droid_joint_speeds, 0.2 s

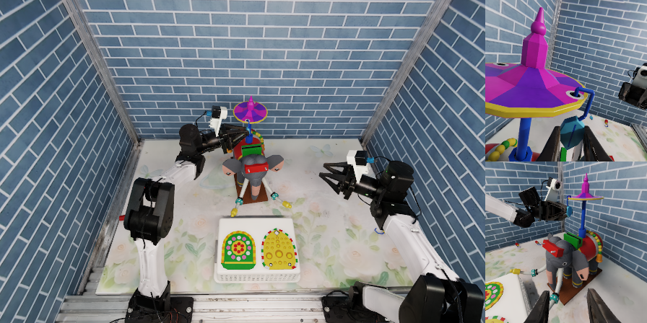R joints -10 68 46 13 -70 -9, 325 -206 301, 51 86 -6, 86 -51 0, 37. L joints -13 117 84 52 61 -31, 477 44 321, 24 -96 15, -95 -21 23, 23. Camera -123 63 882, 64 -2 -77, -1 -100 1

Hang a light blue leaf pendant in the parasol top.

[0.00, 0.00, 0.00, 0.00, 0.00, 0.00, 0.60, 0.00, -0.01, -0.01, 0.00, 0.01, -0.01, 0.81]
